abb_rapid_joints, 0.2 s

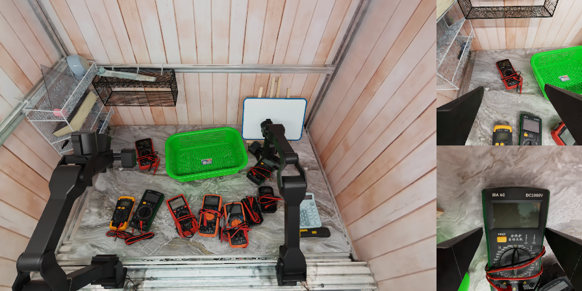R joints 2 136 118 -70 3 44, 466 -300 38, 2 -6 -100, -67 -74 3, 85. L joints -1 69 73 -43 0 0, 350 299 292, 78 0 -63, -2 -100 -1, 86. Camera -116 -59 907, 63 -1 -78, -1 -100 0
T_ROB_R: MoveAbsJ [1.7,135.9,117.6,-70.3,3.4,43.9], vmax, fine, tool0;
T_ROB_R: g_MoveTo 85.3;
T_ROB_L: MoveAbsJ [-1.0,68.7,73.4,-43.5,-0.5,0.4], vmax, fine, tool0;
T_ROB_L: g_MoveTo 86.0;

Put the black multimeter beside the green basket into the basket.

T_ROB_R: MoveAbsJ [1.8,136.0,116.9,-69.6,3.5,43.9], vmax, fine, tool0;
T_ROB_R: g_MoveTo 85.6;
